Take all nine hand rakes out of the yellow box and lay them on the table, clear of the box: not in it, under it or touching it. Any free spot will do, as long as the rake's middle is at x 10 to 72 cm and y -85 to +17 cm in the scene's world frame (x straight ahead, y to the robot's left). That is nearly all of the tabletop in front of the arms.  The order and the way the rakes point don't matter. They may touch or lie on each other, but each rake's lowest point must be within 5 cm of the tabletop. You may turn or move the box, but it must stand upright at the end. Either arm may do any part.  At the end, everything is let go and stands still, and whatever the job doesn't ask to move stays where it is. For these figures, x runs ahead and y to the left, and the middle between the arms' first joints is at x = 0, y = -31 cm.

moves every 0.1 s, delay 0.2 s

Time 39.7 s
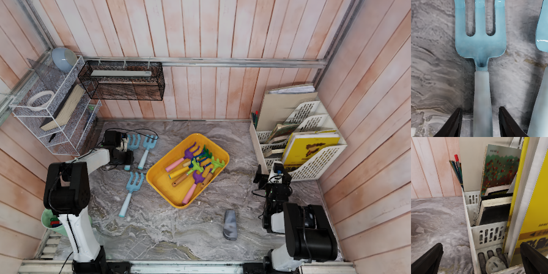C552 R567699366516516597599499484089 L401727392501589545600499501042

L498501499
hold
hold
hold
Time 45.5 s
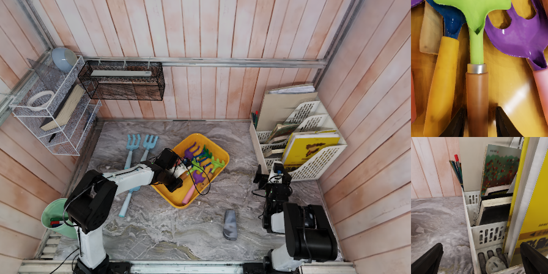C552 R567699366516516597599499484089 L466729362530592526565500424035

hold
L500500500500500500465
L500500500500500500465
L500500500500500500480
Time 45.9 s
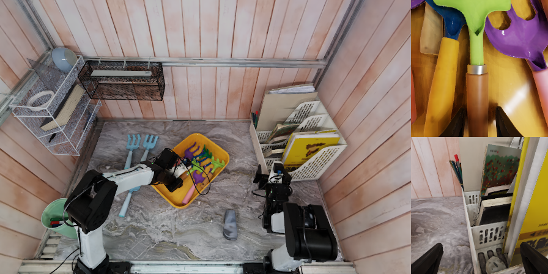C552 R567699366516516597599499484089 L466729362530592526565500424035

L500500500500500500480
L500500500500500500480
L500491499
L500482499
L500463497
L500444496
L501424492
L503410491504499499490
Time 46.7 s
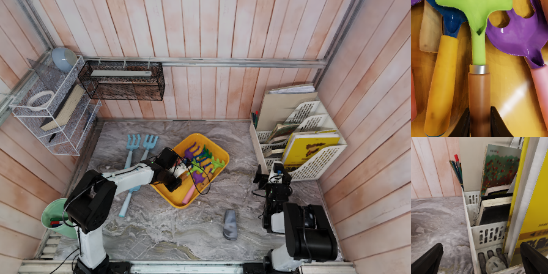C552 R567699366516516597599499484089 L465727361529593523565499424021

L502419477503499499490
L498436463
L493462460
L491477466498497502490
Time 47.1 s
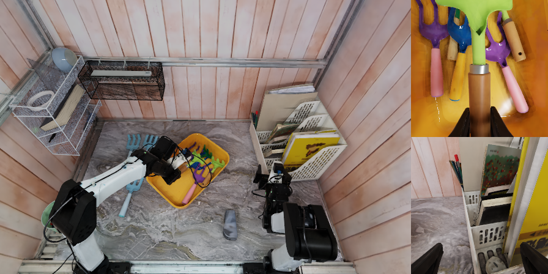C552 R567699366516516597599499484089 L467704358532591527564500423021

L491490479499497502490
L492494489500497502490
L495492496501497501490
L497489499502497500490
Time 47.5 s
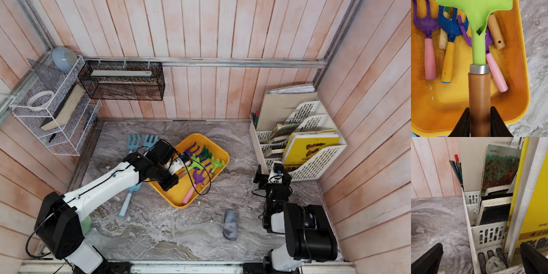C552 R567699366516516597599499484089 L466699349531592524563499422021

L498488499503497499490
L498488500503498499490
L499488500503498499490
L499491500
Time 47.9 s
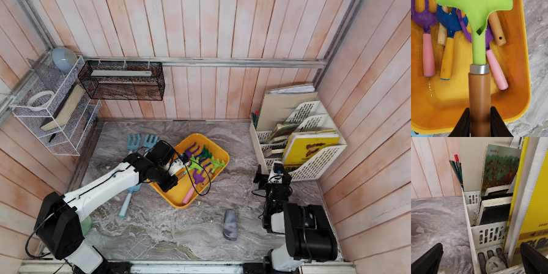C552 R567699366516516597599499484089 L465699348529593524564499423021

L500496500
hold
hold
hold
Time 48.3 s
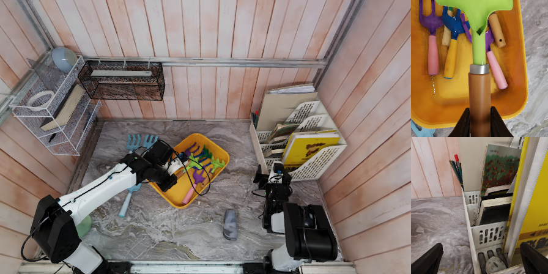C552 R567699366516516597599499484089 L465697348530592526565500424021

L500499491500506500490
L499498481500511500490
L497497456500525500490
L495496435499538500490
L495498416499550500490
L495500408498557500490
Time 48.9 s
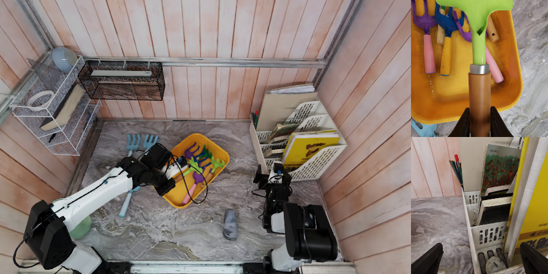C552 R567699366516516597599499484089 L463696341532592524556502417021

L497529428497546502490
L497555452496533505490
L498575477496518507490
L503578492498510507490
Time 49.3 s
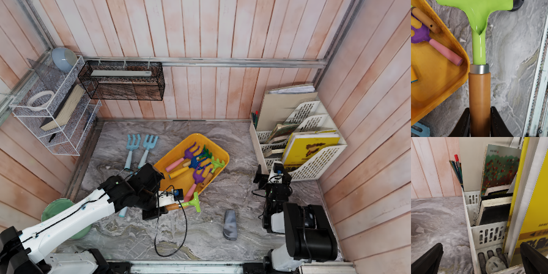C552 R567699366516516597599499484089 L461697317538592507513502401021

L508564503501506503490
L509552508503504501490
L509536510504502499490
L507527508503502498490
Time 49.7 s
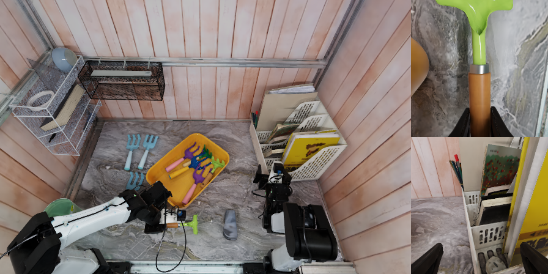C552 R567699366516516597599499484089 L458721311528596498503497400021

L505518504502502498490
L503513501
L501510499
L499510498
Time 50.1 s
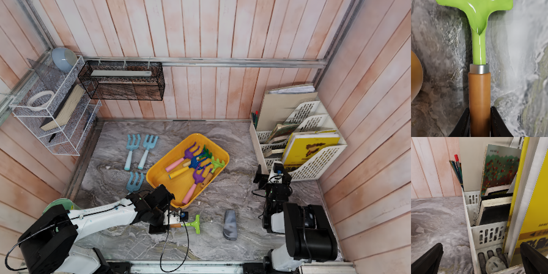C552 R567699366516516597599499484089 L461727313530595501502501400021

L498510496498502502504
L497509495497502502500
L497507495498502502522
L498504497499501501522
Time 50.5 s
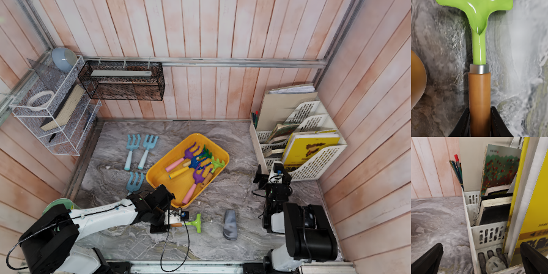C552 R567699366516516597599499484089 L461728314531595503502502400021

L498502497499501501514
L498502497
L498502497
L498503497
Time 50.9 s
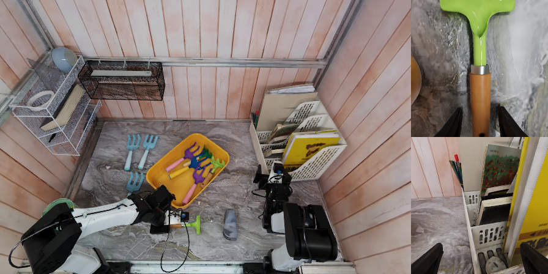C552 R567699366516516597599499484089 L461729314530595502502501400042

L498502497
L498502498
L498502498
L499501499
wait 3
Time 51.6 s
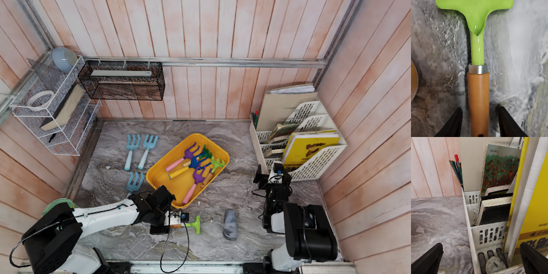C552 R567699366516516597599499484089 L461729313530596501501501400042

L500491500
L500483500
L502459502500499499500
L506435507501498498500
L515423524501484497500
L518427534497470500500
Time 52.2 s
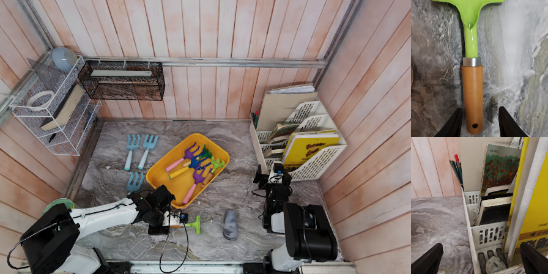C552 R567699366516516597599499484089 L460725312527596499501498400042

L519455542492455503500
L518481547488446505500
L515501549486441506500
L516504551488440506500
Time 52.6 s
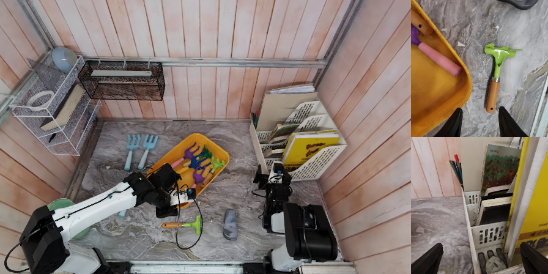C552 R567699366516516597599499484089 L470703324531595506525498403042

L516499548492445504500
L515495544495451502500
L508495533496462501500
L503496524497470502500
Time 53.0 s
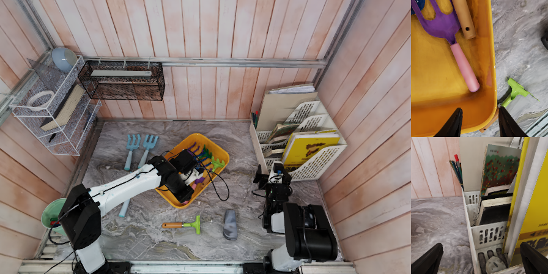C552 R567699366516516597599499484089 L478706339521597508570491429042

L498497514498480502500
L497496509500488502500
L496496506501492501500
L497495507502495500500
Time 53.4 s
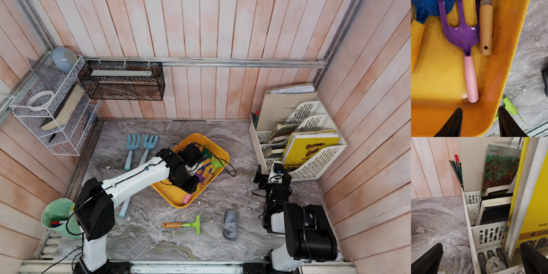C552 R567699366516516597599499484089 L481706344518598508585489449042

L498495508502496500500
L498495508502496500500
L499495507502497500500
L499497506
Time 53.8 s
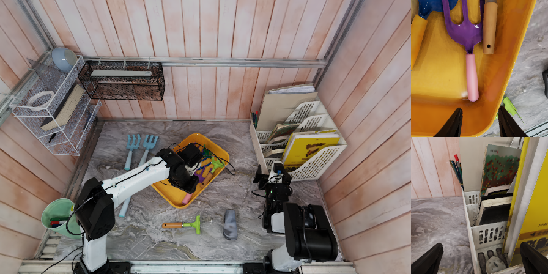C552 R567699366516516597599499484089 L480706345517598508587489452042

L499499503
hold
hold
hold
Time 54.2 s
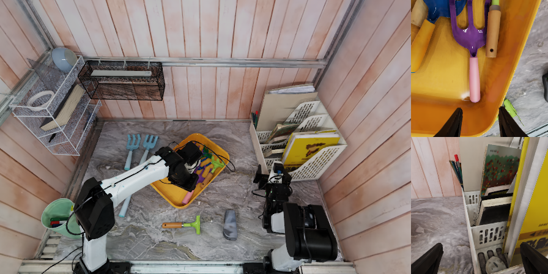C552 R567699366516516597599499484089 L480705346517598510588490454042

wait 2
L501508501500500502500
L501516504499500504500
L502531508499500508500
L502542510499499511500
L502543509500499509500
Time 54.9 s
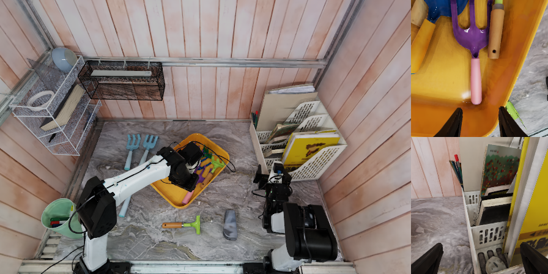C552 R567699366516516597599499484089 L480708347514599510589492454042

L502538508501499506500
L504529505
L504526503
L502525499
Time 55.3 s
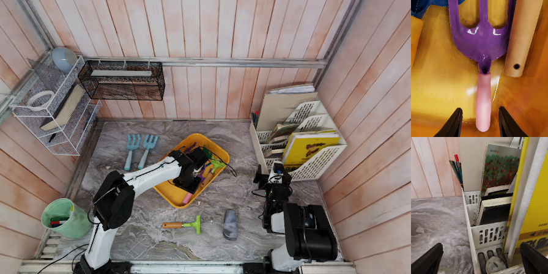C552 R567699366516516597599499484089 L479721350504600508590500456042

L501523497
L502517496500501501492
L502512496500501500492
L502508496500501500495
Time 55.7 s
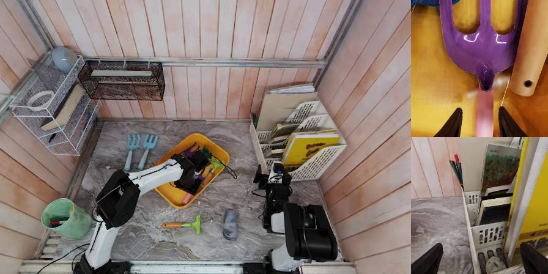C552 R567699366516516597599499484089 L480727351504599509590500456040

L501507495
L500507494
L499507493
L499507493
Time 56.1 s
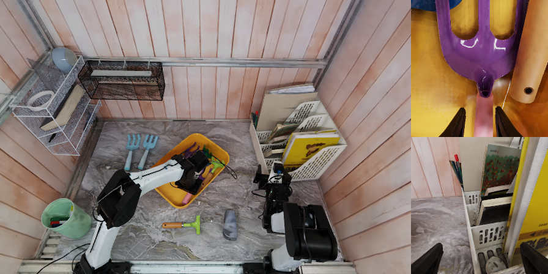C552 R567699366516516597599499484089 L481728352505599510590500456034

L499505493
L501502496
L501501498
hold
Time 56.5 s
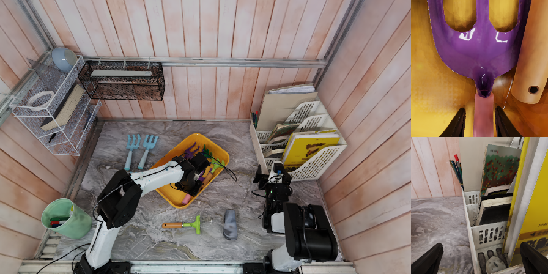C552 R567699366516516597599499484089 L480729351504599510590500455034

hold
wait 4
L501500499499500500466
L500500499500500500466
L499500500500500500479
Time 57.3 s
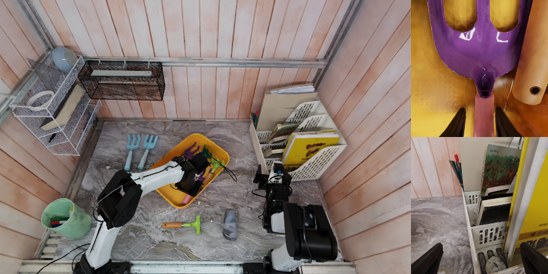C552 R567699366516516597599499484089 L480730351504599510589501455028

L498500501500500501479
L498500501500501501479
L495496503
L492491505
L490480505
L489468504
L489450502
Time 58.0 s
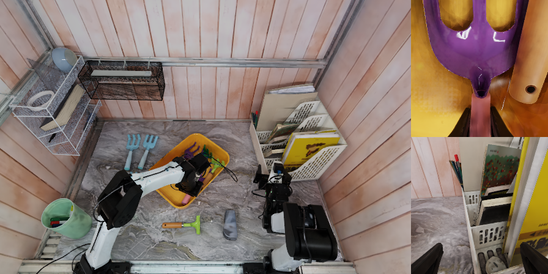C552 R567699366516516597599499484089 L480729350504599510590501455022

L491434503
L489418503503500497490
L485409502504500496490
L473422493503499497490
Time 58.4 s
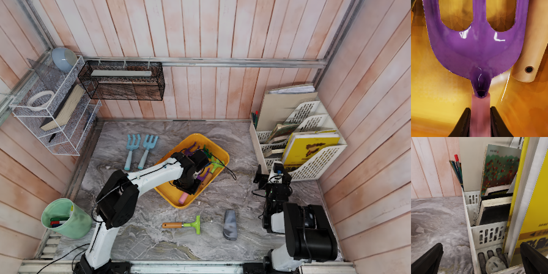C552 R567699366516516597599499484089 L478724349500600506589503455022

L465439485
L466462483
L472477485
L483486492
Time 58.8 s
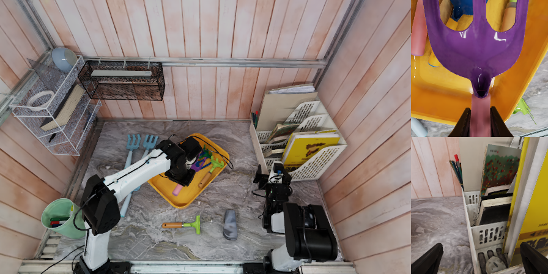C552 R567699366516516597599499484089 L472701349504599510589501455022

L490488498
L495486502
L496485503503500498490
L496485503503500498490
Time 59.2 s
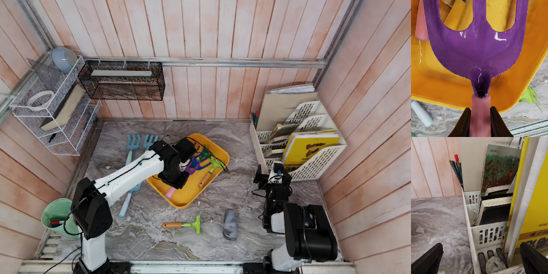C552 R567699366516516597599499484089 L468700345502600507589502455022

L496485503503500498490
L497485503503500497490
L498487503503500498490
L500492502
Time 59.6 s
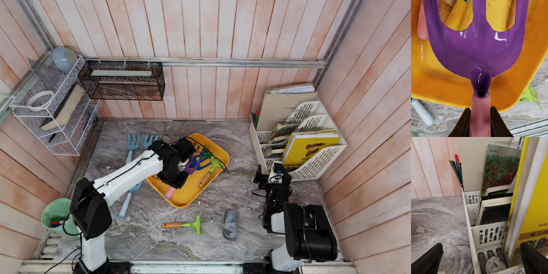C552 R567699366516516597599499484089 L467700345502600507589502455022

L501497502
L502500501
L502501501
L502501501
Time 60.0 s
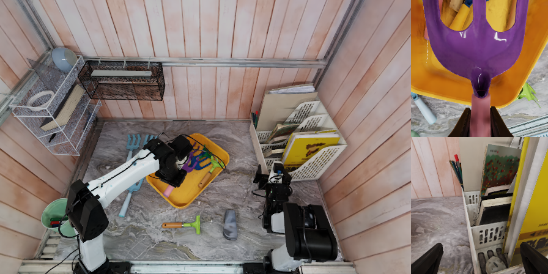C552 R567699366516516597599499484089 L466696346504599509589501455022

L501502500
L501502500
L501503500
L500503500
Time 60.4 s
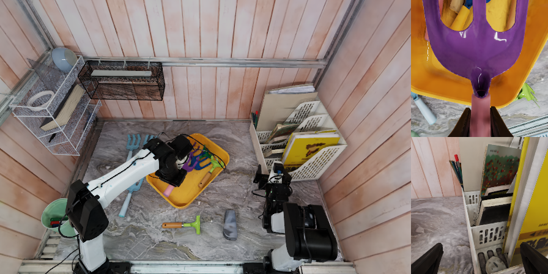C552 R567699366516516597599499484089 L467696346504599510589501455022

L500503500
L500503500
L495502496499501500490
L489502492500503500490
L473501479500508499490
L459497469502512498490
L446490461504516496490
L443487458506519495490
L441490456505522495490
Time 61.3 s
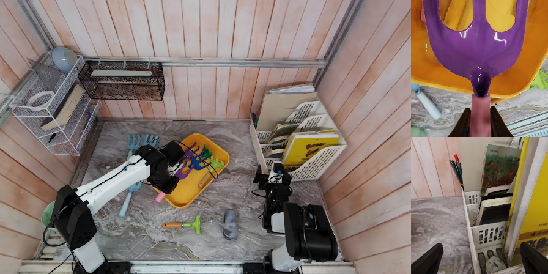C552 R567699366516516597599499484089 L457698339503600507586501449022

L441495454504524496490
L440504452503525497490
L439511448501526498490
L450532453499525500490
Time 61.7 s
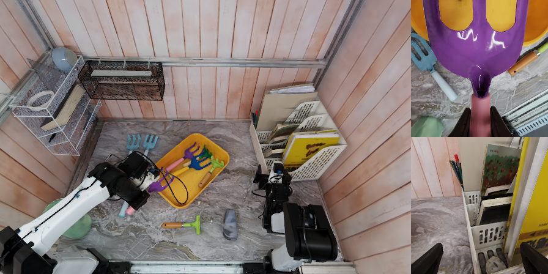C552 R567699366516516597599499484089 L435694325510599513577501436022

L462550460498523500490
L482566474497519500490
L496569490498514499490
L504558504502509499490
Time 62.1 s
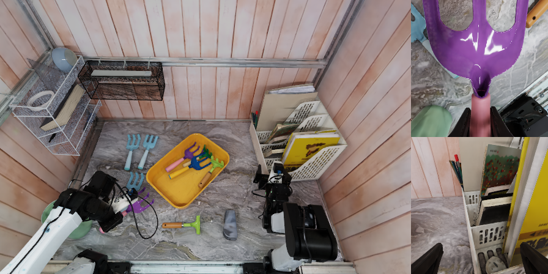C552 R567699366516516597599499484089 L416704310510599509565501424022

L506547512505506498490
L506533513506503498490
L505524512506502497490
L505515509505502498490
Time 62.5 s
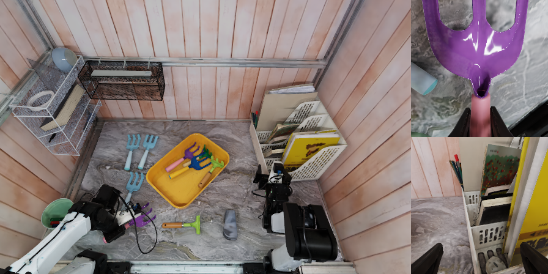C552 R567699366516516597599499484089 L415723307509599504559498419022

L504510505503502498490
L503507502
L503507499
L502506496499501499504
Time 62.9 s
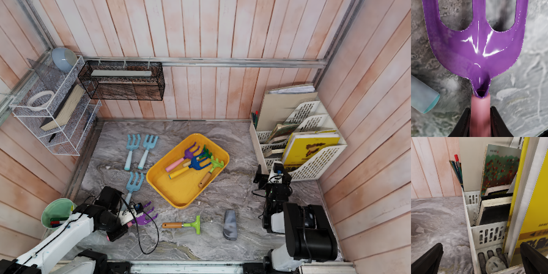C552 R567699366516516597599499484089 L415727311511599510558502419022

L502504495
L502503494498501499522
L502503494498501499522
L502503494498501499514
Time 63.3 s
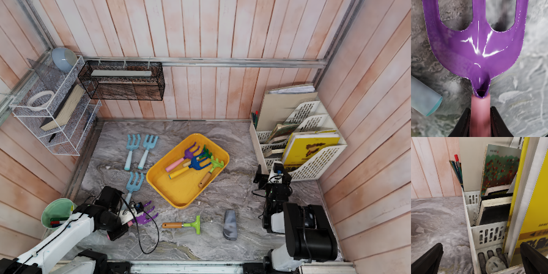C552 R567699366516516597599499484089 L416727311511599511558502418022

L502504494
L502504494
L502503495
L502503495
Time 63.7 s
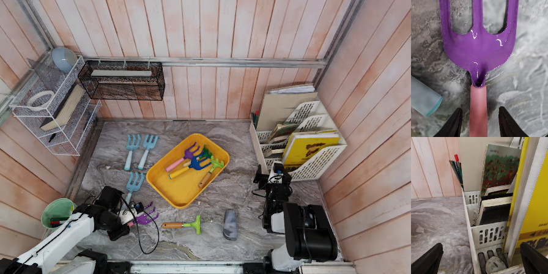C552 R567699366516516597599499484089 L416727311511599510558502418042

L501502497
L500502498
L500501499
hold
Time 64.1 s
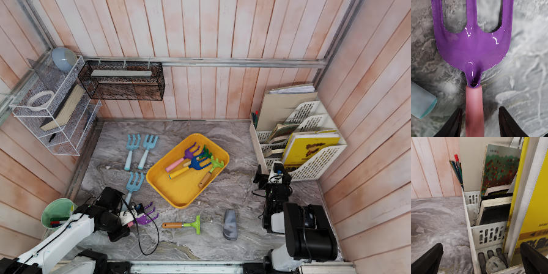C552 R567699366516516597599499484089 L416728310511599509557501418042

hold
L500492500
L500484500
L500462502
L502441507
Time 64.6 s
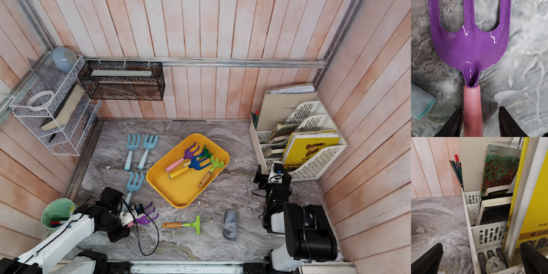C552 R567699366516516597599499484089 L416728309512599508557500418042

L512431521503500498500
L521433527501501497500
L534458540499501495500
L541479551500500494500
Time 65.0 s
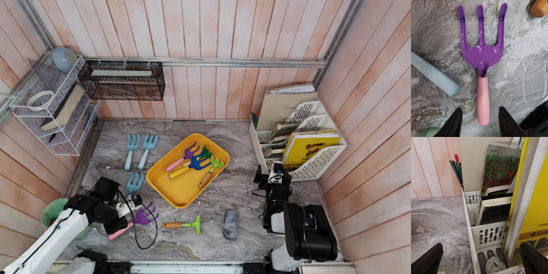C552 R567699366516516597599499484089 L419710315514598513555504417042

L546495561501499493500
L550497570506499491500
L553492579510499490500
L555492582511499489500
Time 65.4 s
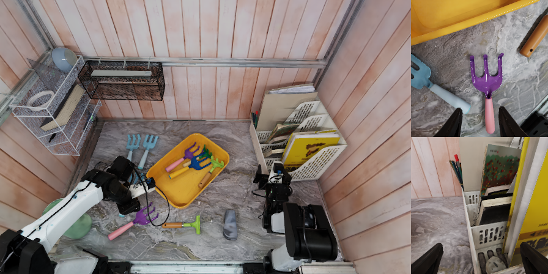C552 R567699366516516597599499484089 L431706329517598507552497414042

L554493580511500489500
L552494575510500489500
L545493564508500491500
L540493556507500492500
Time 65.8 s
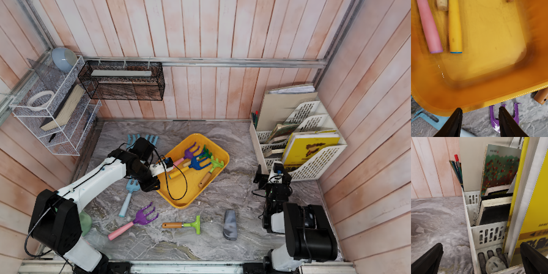C552 R567699366516516597599499484089 L448706352526596513550498413042

L529493541506500493500
L522494529504499495500
L513495517503499496500
L510494512502499497500
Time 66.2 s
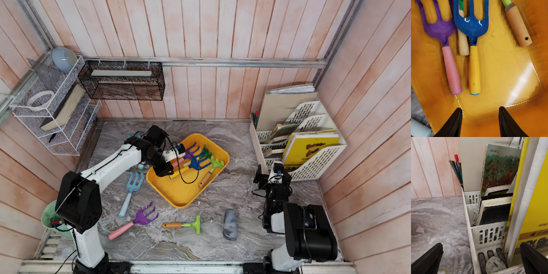C552 R567699366516516597599499484089 L459706367532593517548499412042

L507495508502499498500
L506495508502498498500
L505496507502498498500
L505496507
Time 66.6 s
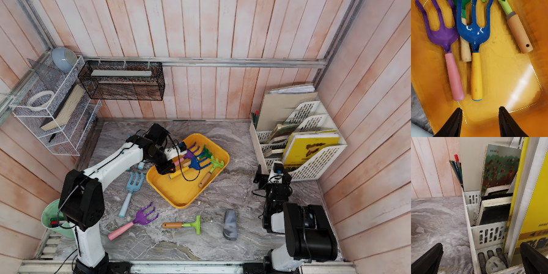C552 R567699366516516597599499484089 L460706369533593517548499412042

L505496507
L504497506
L502498503
hold
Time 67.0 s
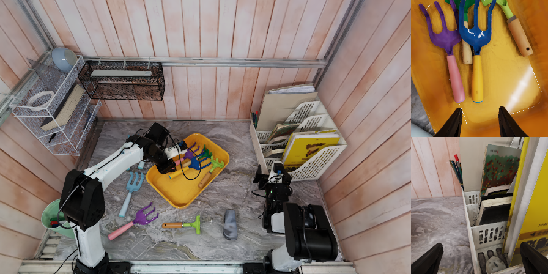C552 R567699366516516597599499484089 L461705370534592519549499413042

hold
hold
hold
L503508502
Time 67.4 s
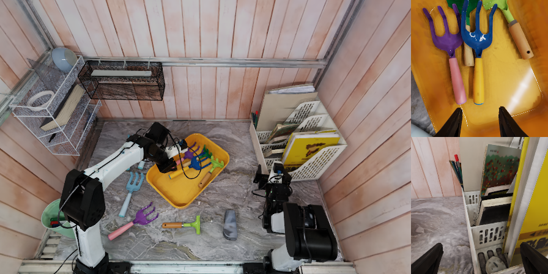C552 R567699366516516597599499484089 L462705371535592520550500413042

L507515504
L513530508
L517542511
L515545510
L510543509
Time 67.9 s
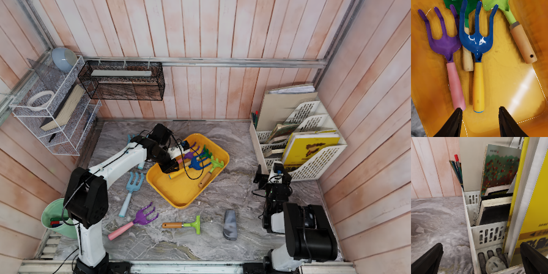C552 R567699366516516597599499484089 L465710372535592519549499413042

L504536506
L500531505
L498525503
L498522501
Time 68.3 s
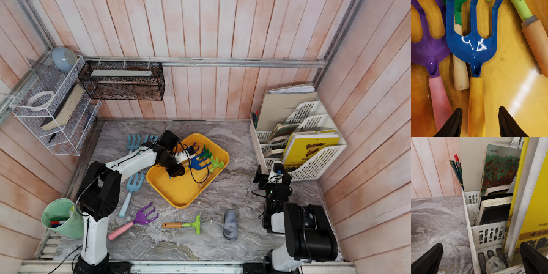C552 R567699366516516597599499484089 L469723374535592518549498413042

L497516501501499501493
L496512500500499502493
L496509499500499502495
L495508499
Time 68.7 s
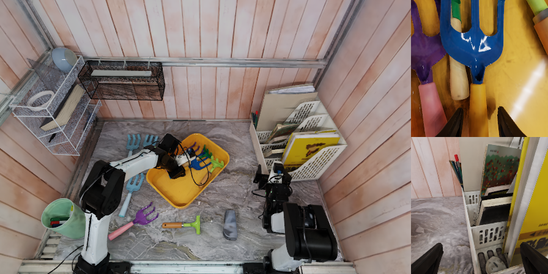C552 R567699366516516597599499484089 L469727375536591520549499413038

L495507498
L495508497499499502500
L495508497499499503500
L495507497499499503500
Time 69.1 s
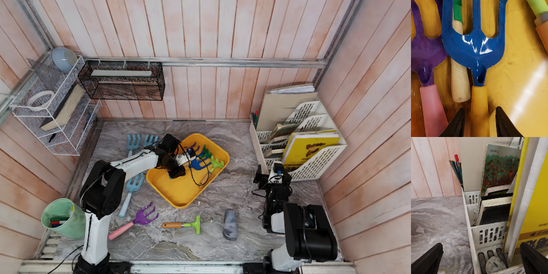C552 R567699366516516597599499484089 L470728376537591520549500413035

L496505498
L497503498
L498501499
L499502499
